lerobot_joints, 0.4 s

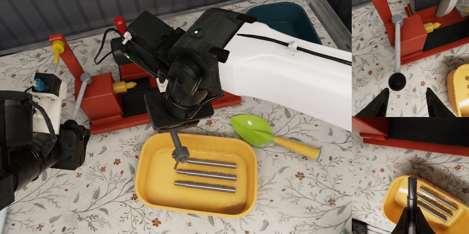R joints 41 107 97 -63 -2 37, 307 -20 158, 17 23 -96, 10 -97 -22, 12. L joints -25 73 54 -29 -5 -3, 328 166 167, 63 -20 -75, -34 -94 -3, 54. Camera 61 -12 625, 48 -4 -88, -22 -97 -8
{"right_j1.pos": 41.0, "right_j2.pos": 107.1, "right_j3.pos": 97.0, "right_j4.pos": -63.1, "right_j5.pos": -2.4, "right_j6.pos": 37.3, "right_grip.pos": 13, "left_j1.pos": -25.1, "left_j2.pos": 73.4, "left_j3.pos": 54.1, "left_j4.pos": -29.4, "left_j5.pos": -5.1, "left_j6.pos": -3.0, "left_grip.pos": 59}

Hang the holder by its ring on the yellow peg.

{"right_j1.pos": 40.9, "right_j2.pos": 98.4, "right_j3.pos": 86.0, "right_j4.pos": -48.9, "right_j5.pos": -3.9, "right_j6.pos": 59.2, "right_grip.pos": 0, "left_j1.pos": -31.1, "left_j2.pos": 57.5, "left_j3.pos": 37.4, "left_j4.pos": -13.9, "left_j5.pos": -2.3, "left_j6.pos": -4.5, "left_grip.pos": 59}
